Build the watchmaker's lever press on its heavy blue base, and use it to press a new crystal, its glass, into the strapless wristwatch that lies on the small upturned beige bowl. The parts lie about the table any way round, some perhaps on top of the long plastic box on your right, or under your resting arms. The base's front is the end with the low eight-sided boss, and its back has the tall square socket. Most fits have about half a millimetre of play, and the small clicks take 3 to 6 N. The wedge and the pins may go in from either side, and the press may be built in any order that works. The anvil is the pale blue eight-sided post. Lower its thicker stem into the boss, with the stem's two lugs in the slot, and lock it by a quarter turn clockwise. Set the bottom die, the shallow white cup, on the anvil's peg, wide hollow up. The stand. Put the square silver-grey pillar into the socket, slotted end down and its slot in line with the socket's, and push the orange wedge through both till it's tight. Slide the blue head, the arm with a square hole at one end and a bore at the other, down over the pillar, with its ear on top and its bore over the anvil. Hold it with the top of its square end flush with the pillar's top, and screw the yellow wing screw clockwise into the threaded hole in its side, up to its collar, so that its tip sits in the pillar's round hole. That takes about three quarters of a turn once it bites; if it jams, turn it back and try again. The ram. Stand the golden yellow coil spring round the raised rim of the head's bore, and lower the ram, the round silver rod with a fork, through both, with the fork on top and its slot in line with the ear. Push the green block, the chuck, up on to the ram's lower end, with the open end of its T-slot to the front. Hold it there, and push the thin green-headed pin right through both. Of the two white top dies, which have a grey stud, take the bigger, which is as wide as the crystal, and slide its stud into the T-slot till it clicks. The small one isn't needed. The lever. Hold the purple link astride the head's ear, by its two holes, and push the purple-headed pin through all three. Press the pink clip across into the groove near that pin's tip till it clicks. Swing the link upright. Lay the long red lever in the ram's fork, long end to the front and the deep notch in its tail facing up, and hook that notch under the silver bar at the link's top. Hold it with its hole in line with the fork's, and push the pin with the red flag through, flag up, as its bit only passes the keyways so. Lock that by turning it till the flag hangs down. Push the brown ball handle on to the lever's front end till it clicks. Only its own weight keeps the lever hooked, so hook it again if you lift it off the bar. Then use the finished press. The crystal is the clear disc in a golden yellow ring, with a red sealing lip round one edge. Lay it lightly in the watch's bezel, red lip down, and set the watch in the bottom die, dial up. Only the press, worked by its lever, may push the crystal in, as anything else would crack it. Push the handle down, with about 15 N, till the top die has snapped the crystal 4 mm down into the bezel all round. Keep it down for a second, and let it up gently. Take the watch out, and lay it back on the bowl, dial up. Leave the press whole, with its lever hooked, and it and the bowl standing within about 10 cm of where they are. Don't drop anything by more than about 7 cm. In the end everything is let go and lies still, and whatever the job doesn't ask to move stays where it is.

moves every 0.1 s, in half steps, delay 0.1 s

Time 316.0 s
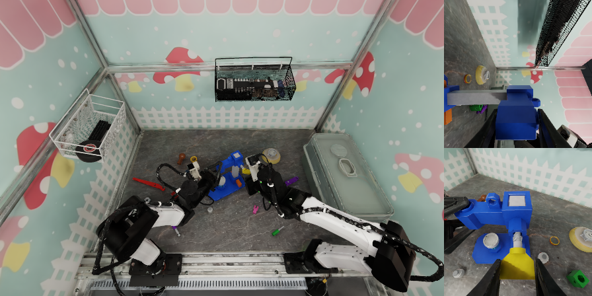C551 R526671353461548578589499545037 L500671363561497579498400497042

R490490510504500504490
R490490510504500504490
R492490509506498506490
R492488509506498506490
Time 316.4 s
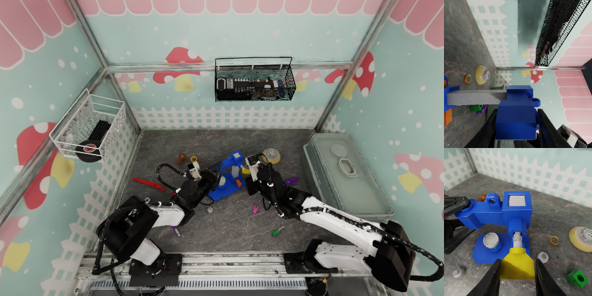C551 R526671353461549578589499545037 L500671363561497579498400497042

R492490509506498506490
R492494509504498504490
R492492509504498504490
R492492509504498504490
R492492509504500504490
R492494509504500504490
R492492509504498504490
R493480513509500508490 L500488500
R492480512509500508490 L500488500
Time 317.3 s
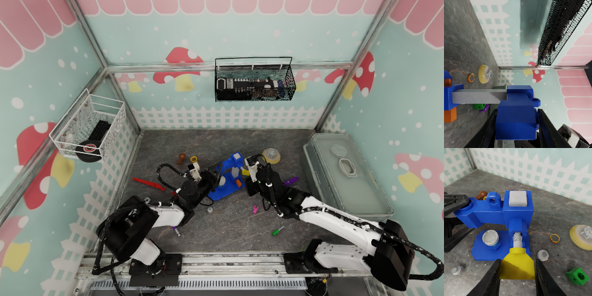C551 R526673353461551577589498546037 L500673363562499579500400499042

R495484509506500508490 L500488500
R499488501503498506490 L499488501
R501492496 L499488501
R503492494 L499488501
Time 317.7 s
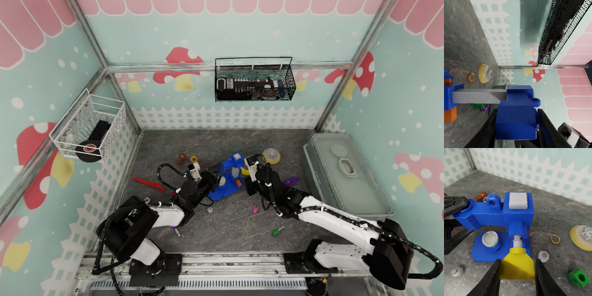C551 R526673354461550577589498545037 L500673363562499578500400498042

R504490493 L499488501
R504488493502498507490 L499488501
R507488493502498507490 L499488501
R506488494502498507490 L499488501
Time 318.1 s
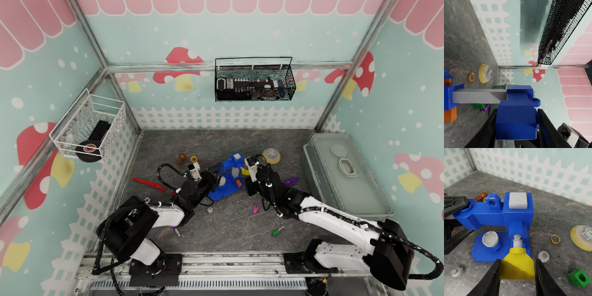C551 R526673353461550577589499546037 L501673363562499578500400498042

R506488494 L499488501
R504488496 L499490501
R504488496 L499488501
R504488496 L499490501
R504488496 L499490501
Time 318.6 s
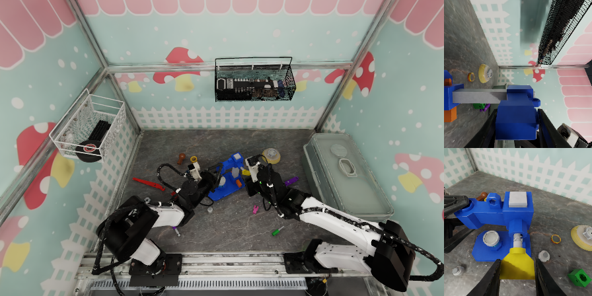C551 R526673353460550577589500546037 L501673363562499578500400498042

R503488497 L499490501
R500488500 L499490501
R497486503 L499490501
R496486504 L499490501
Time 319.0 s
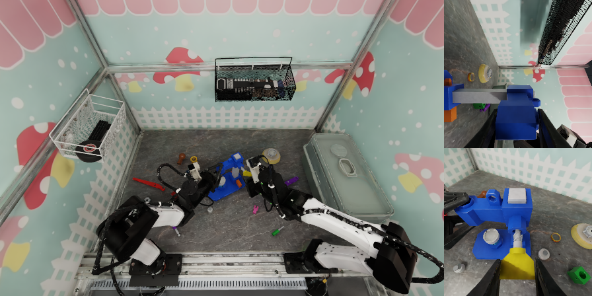C551 R527674352460550576589500547037 L501673363562499578500400499042

R496486504 L499490501
R496486504 L499490501
R496486504 L499490501
R496486504 L499490501
R496486504 L499492501
R499490501 L499490501
R499494499 L499490501
R500494497 L499492501
R500494497 L499492501
R500492497 L499492501
R498492496504500504490 L499492501
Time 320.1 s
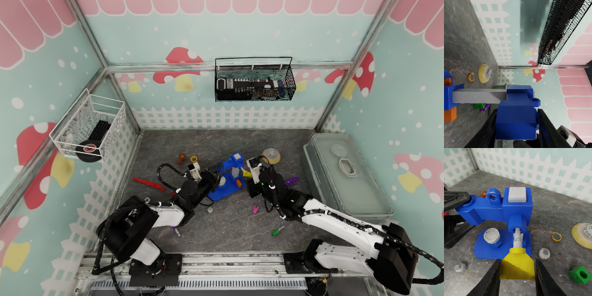C551 R527674352459550576588501547037 L501673363562499578500400499042

R499492499504500504490 L499492501
R497494497 L499492501
R497494500 L499492501
R496496502 L499492501
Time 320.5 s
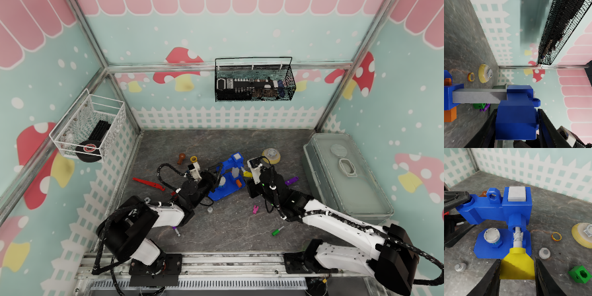C551 R527674351459550576588501547037 L501673363562499578500400499042

R496496502 L499492501
R496496502 L499492501
R496496502 L499492501
R497496500 L499492501
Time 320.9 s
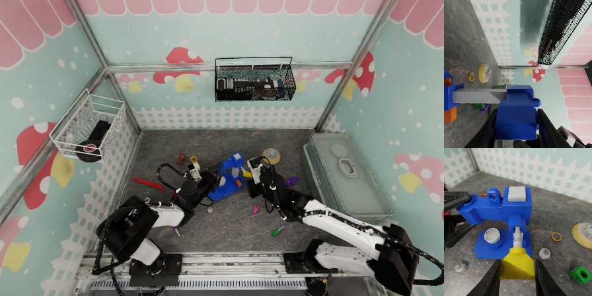C551 R527674351459549577588501547037 L501673363562499578500400499042

R497496500 L499492501
R497496500 L499492501
R497496500 L499492501
R497496500 L500492500
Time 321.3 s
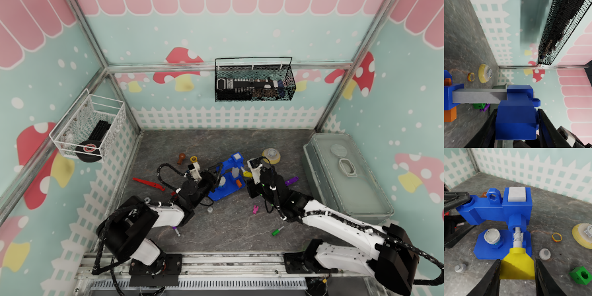C551 R527674351458549577588502547037 L501673363562499578500400499042

R499496501 L500494500
L499494501
L501494501
L501496501
L500496503
L500496503
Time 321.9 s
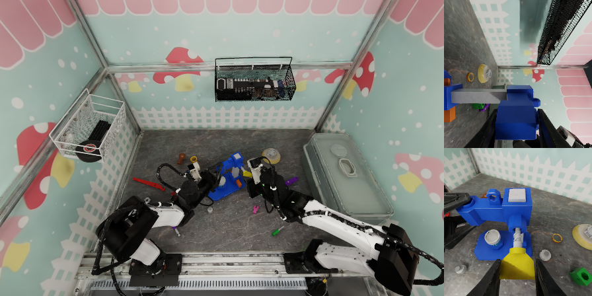C551 R527674352458548577588502547037 L500672363562498578499400498042

hold
R501504499
R503506497
R503506497
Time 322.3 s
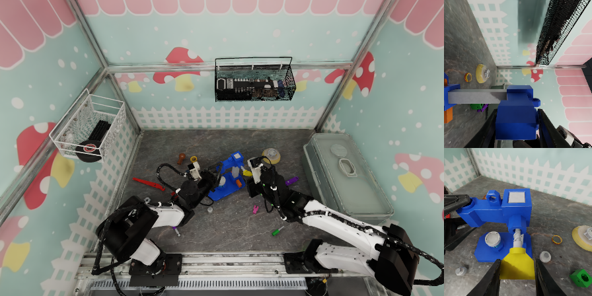C551 R527673352458547578589502546037 L501672363562497578498400497042

R503504497498500496490
R503502497500500494490
R503498497501500493490
R500494497501500493490
R500494497500500494490
R501494499
R500494500
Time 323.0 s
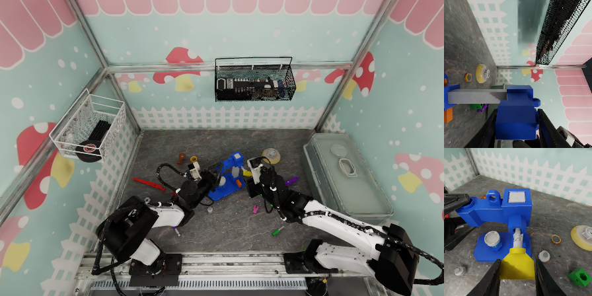C551 R527673352459547578589501546037 L501671363562497578498400497042

R500494500
R500494500
R500494500
R500494500
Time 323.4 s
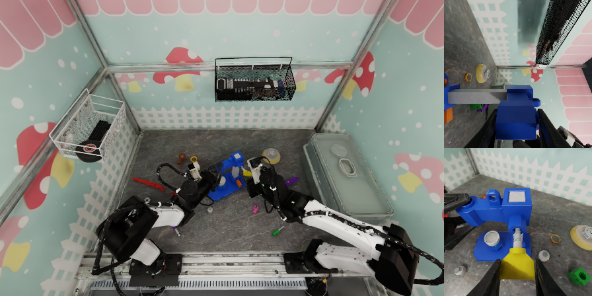C551 R527673352459548578589501546037 L501671363562497578498400497042

R500494500
R499496501
R499496501
R499496501
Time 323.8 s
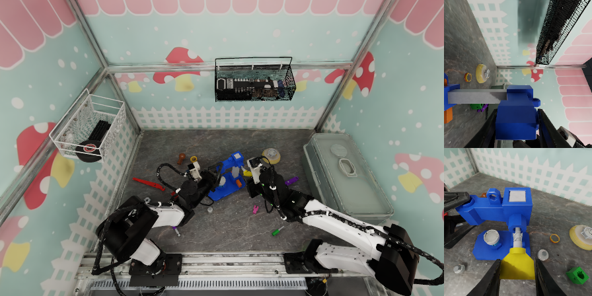C551 R527672351460548578589499546037 L501671363562497578498400497042

R497496500
R497496500
R499494501
R499490501
R497490500
R497488500
R497488500
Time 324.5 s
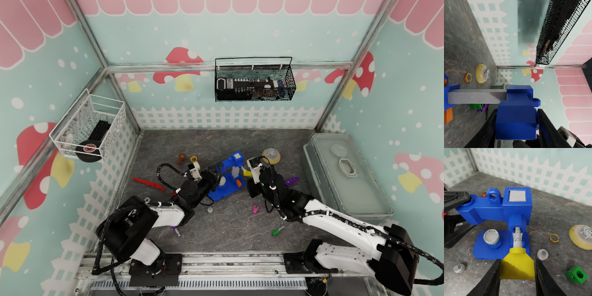C551 R527672351460549578589499546037 L501671363562497578498400497042

R497490500
R496490502
R496490502
R496490502
R496492502
R497494503
R497496503
R497496503
R497496503
R497496503
R497496503
R499496501
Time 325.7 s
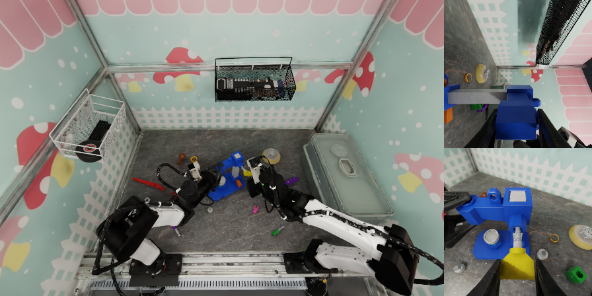C551 R527672351460549578589499546037 L501671363562497578498400497042

hold
hold
hold
hold
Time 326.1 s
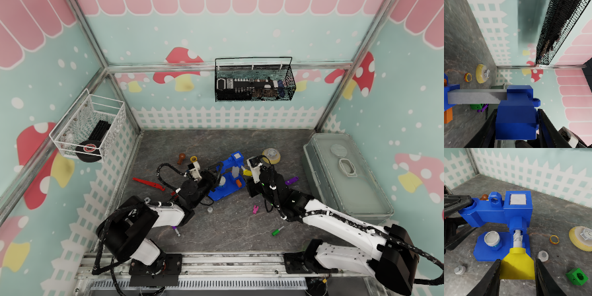C551 R527671352460548578589499546037 L501671363562497578498400497042

R501504499
hold
R500504497
R500504497
R500504497
R501506499
R500504500
R500504503
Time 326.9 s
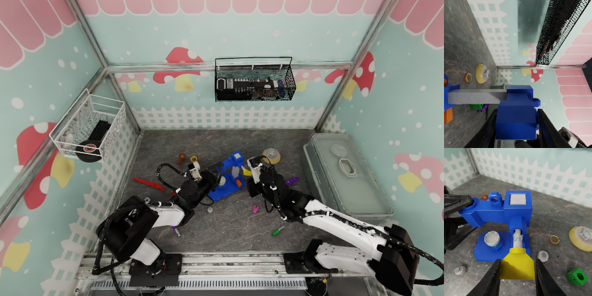C551 R527671352459547578589500546037 L501671363562497578498400497042

R497502506
R494502506
R494502506
R493502507
R492502509
R492500509
R492496509500500500490
R492492512
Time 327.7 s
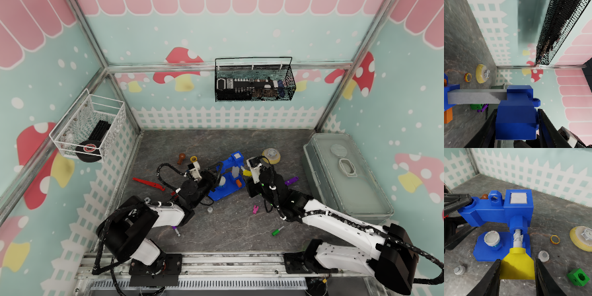C551 R527672352459548578589500546037 L501671363562497578498400497042

R492490512503500503490
R490490513
R492490512
R492490512
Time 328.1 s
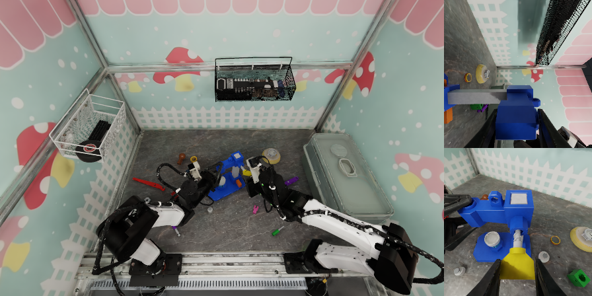C551 R526672352459547578589500546037 L501671363562497578498400497042

R493490510
R493490510
R493490510
R495490509
R494490506 L501500496
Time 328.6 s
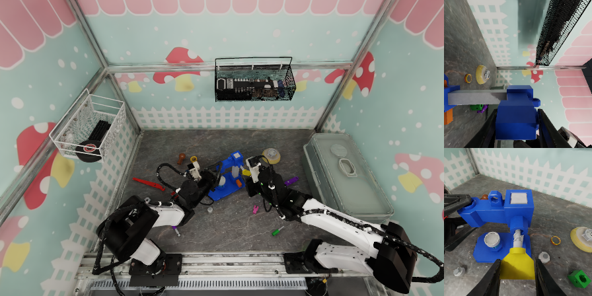C551 R526672353459547578589500546037 L500672363562497579498400498042

R494490506 L503500494
R496490504 L503500494
R496490504 L503500494
R496490504 L503500494
R496490504 L503500494
R496490504 L503500494
R496490504 L503500494
R496490504 L503500494
R496490504 L501502496
R499488504 L501500496
R500488506504502501490 L501500496
R503486506 L501500496
R503486506504504501490 L501502496
R504484507506504503490 L501502496
R503482508506504503490 L501502496
R502482510507504504490
R502480510507504504490
R500478511509504505490
R499478513509504505490
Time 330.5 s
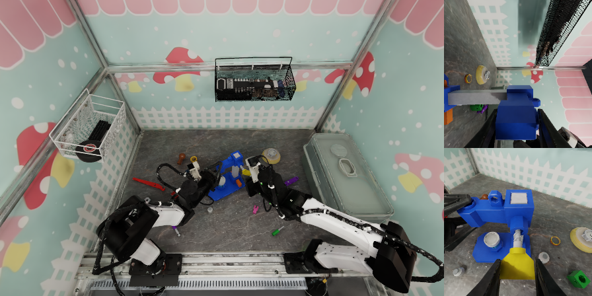C551 R526672353460548578589499547037 L500672363561497579498400498042

R499478513509504505490
R496478513507502507490
R496476513507504507490
R496476513507504507490
R496476513507504507490
R496476513507504507490
R496476513507504507490 L503502497
R496476513507504507490
R496478513507504507490
R496476513507504507490
R496478513507504507490
R496476513507504507490
R496478513507504507490
R496476513507504507490
R496478513507504507490
R502480507506504506490
R506484500506504506490
R510486496506504503490
R512490490504504501490
R511490491504504501490
R513490493504504501490
R511490494506504503490
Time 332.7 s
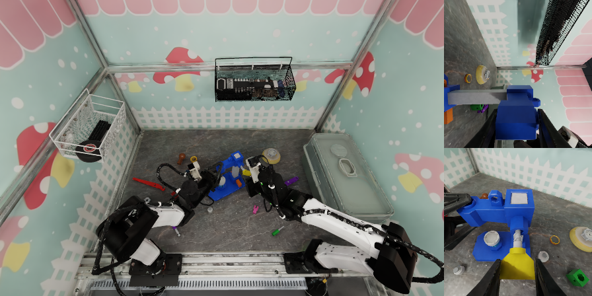C551 R526672352460548578588499547037 L501671363562497579499400497042

R511492497504504501490
R508492500504504501490
R507494501504504501490 L499504501
R506494503 L499504501
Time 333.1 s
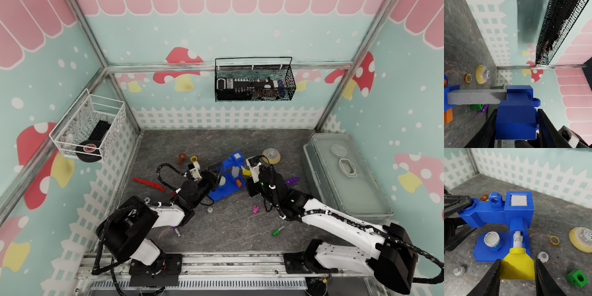C551 R526671352460548578588499547037 L501671363562497578499400497042

R503494506504504501490
R502494507504504501490
R500492508503504503490
R499492510
R497492511
R497494511
R495492511503500503490
R496492507
R496492504
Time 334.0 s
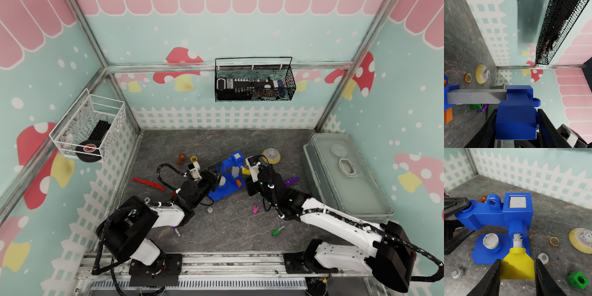C551 R526672353460547579589499546037 L501671363562497578499400497042

R497492503
R497492503
R497492503
R499492501
R499492501
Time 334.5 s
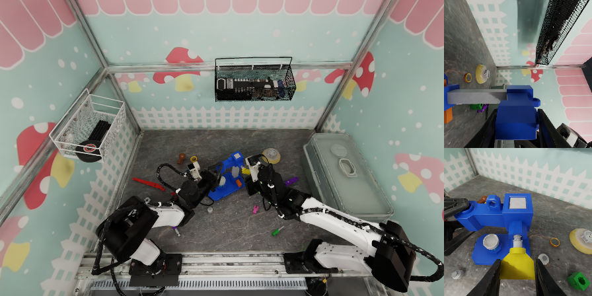C551 R526672354460547579589499546037 L501671363562497578499400497042

R499492501
R499492501
R499492501
R499492501
R499492501
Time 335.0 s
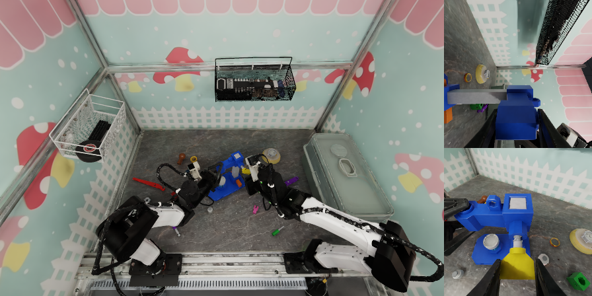C551 R526672354460547578589499546037 L501671363562497578499400497042

R499492501
R499494501
R499494501
R499496501
R497496503
R496498504
R494498506500500500490
R496498507
R496498507
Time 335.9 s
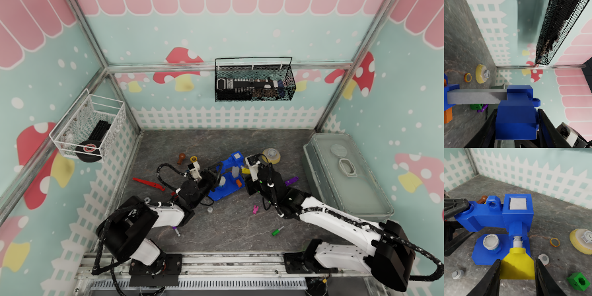C551 R525672354460547578589499546037 L501671363562497578498400497042

R496498507
R496498507
R497498506
hold
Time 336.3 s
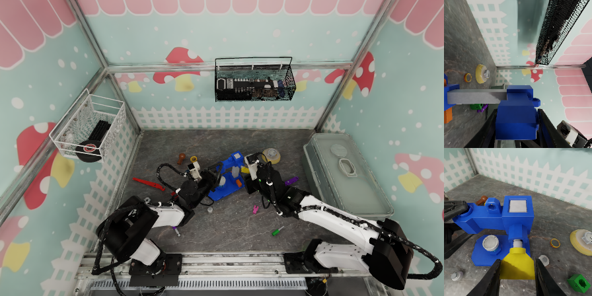C551 R525671355460548578589499546037 L501671363562497578498400497042

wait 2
R500498503493500516490
R499500504487500529490
R499500504481500540490
R500500503477502547490
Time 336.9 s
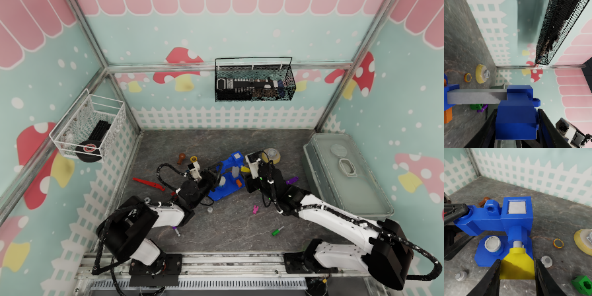C551 R525671356456548576588506547037 L501671363562497578498400497042

R503502503476502551490
R504502501476502551490
R506504500476504554490
R506504500474504553490
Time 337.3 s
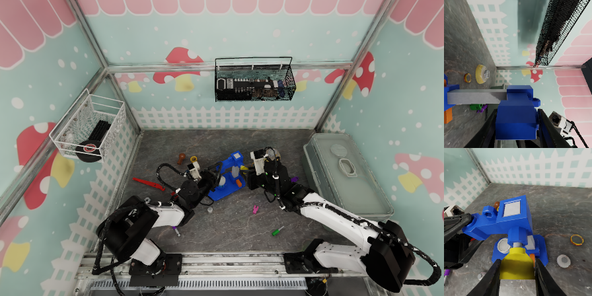C551 R525671356447547570584527546037 L500671363562497578498400497042

R507504501474504553490
R507506501474504553490
R509506503476506551490
R507506504474506550490
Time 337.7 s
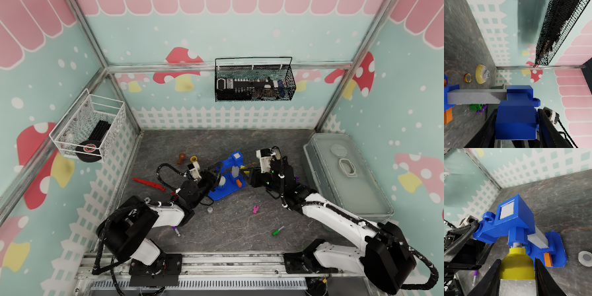C551 R525671356435542564575553541037 L500671363562497578498400497042

R507508504474506550490
R509510505473506552490
R509510505473506552490
R507510507473506552490
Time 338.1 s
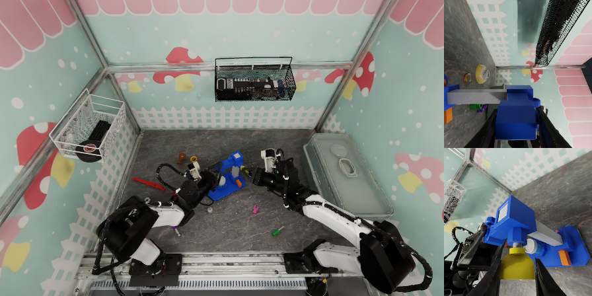C551 R525671356426532559557576531037 L500671363562497578498400497042

R507510507480506536490
R509510505488506522490
R509510505493506510490
R510510504497506506490
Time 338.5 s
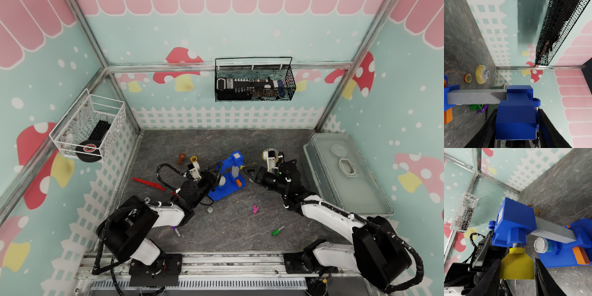C551 R525671357421525556543587523037 L500671363562497579498400497042

R510510504500506503490
R510512504500506503490
R510510504501506501490
R509510505500506500490
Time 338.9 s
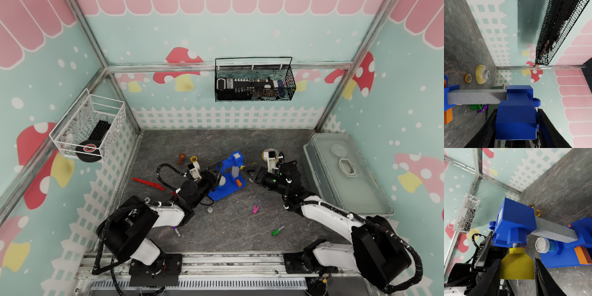C551 R525671357420523556541588522037 L500671363562497578499400497042

R509510505499506499490
R509508505499506499490
R507508504497506497490
R506508506498506496490
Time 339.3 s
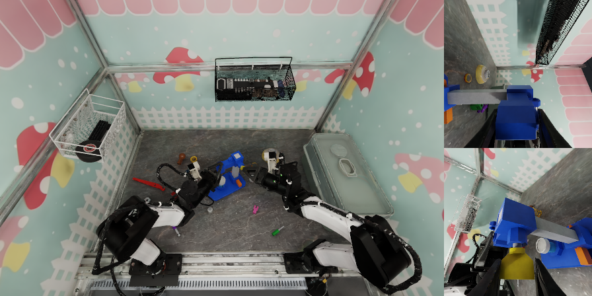C551 R525671357420522556540589523037 L501671363562497578499400497042

R506508506498506496490
R506508506497504497490
R506508506497504497490
R506508506497504497490
R506508506
R506508506
R506508506
R506508506
R506508506
R504506504
R504506504
R504506504
R504506504
R503504503499502499514
R501504501499502499511
R498504496499498499508
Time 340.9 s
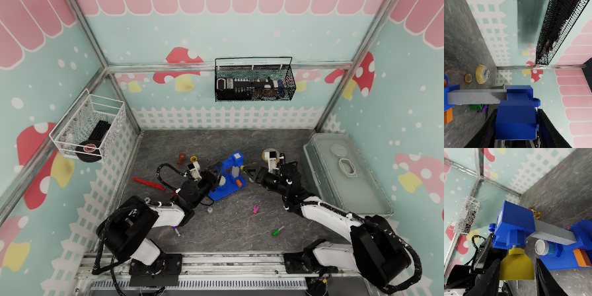C551 R527671359424522561543588521044 L501671363562497578499400497042

R470504468497478503500
R462502447496466504500
R466500437494462506500
R480496426496462504500
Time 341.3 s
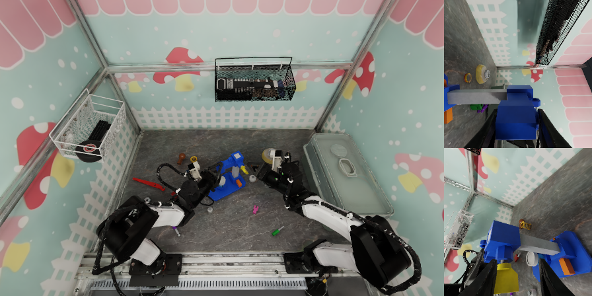C551 R532672363432524569547587517048 L501671363562497578499400497042

R489490413496460504500
R481494413503458500500
R467502422507456493500
R456514427508454486500
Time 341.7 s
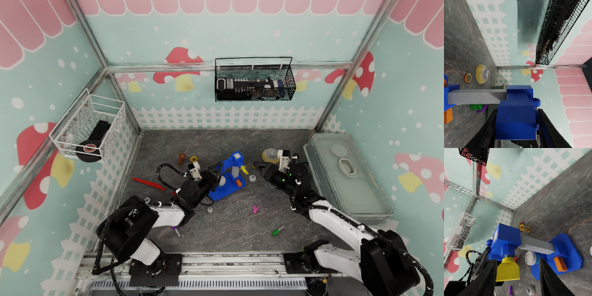C551 R538668361434522572549585519048 L501671363562497578499400497042

R455516432510454484500
R455508432514454483500
R455502435517454483500
R456500436519454483500
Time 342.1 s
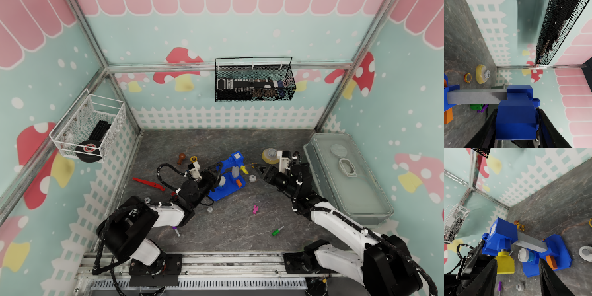C551 R538669359434525571557578526048 L501671363562497578499400497042

R455496437521456481500
R455494440524456478500
R453494442525456477500
R452492443526454475500
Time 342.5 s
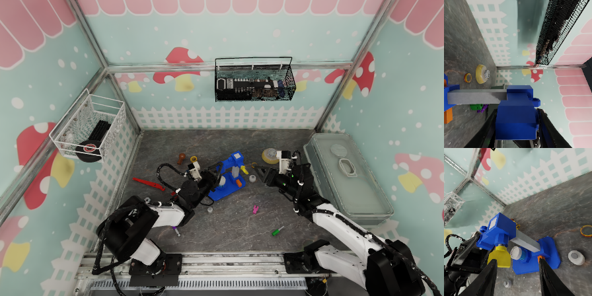C551 R539669358435527571566566535048 L501671363562497578499400497042

R451490445529454475500
R451486445529454475510
R449482446532454475510
R448480447533454474506
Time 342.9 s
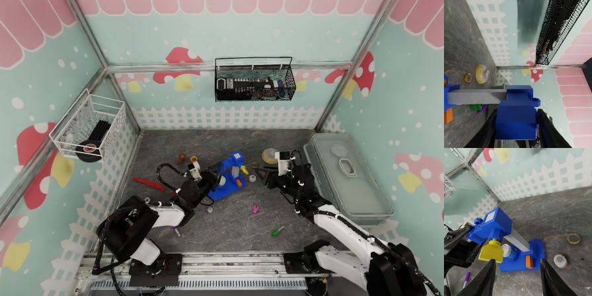C551 R541670357438529573575549545054 L501671363562497578499400497042

R448480447533454474500
R446480449533454474500
R446482449533454471500
R445482448533454471500
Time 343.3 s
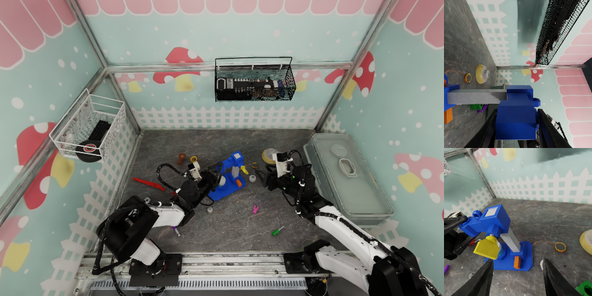C551 R541669357440529574580527554057 L501671363562497578499400497042

R446482449533454471500
R445482450533454471500
R447484452535454469500
R444484452535452469500
